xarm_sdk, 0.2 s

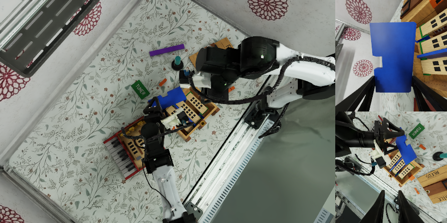R 231 -110 288, 12 37 -92, 49 -83 -27, 26. L 352 -22 142, 49 -76 -43, -56 11 -82, 74. Camera 219 106 985, 11 -15 -98, -81 -59 0
right.set_servo_cartesian([230.6, -109.7, 288.3, -163.9, -16.1, 26.1])
right.set_gripper_position(234)
left.set_servo_cartesian([352.0, -21.7, 141.9, -117.3, -21.9, -136.5])
left.set_gripper_position(677)

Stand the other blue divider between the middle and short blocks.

right.set_servo_cartesian([230.3, -109.5, 288.3, -164.0, -16.1, 26.1])
right.set_gripper_position(243)
left.set_servo_cartesian([320.9, -30.3, 178.2, -106.9, -12.1, -152.6])
left.set_gripper_position(583)
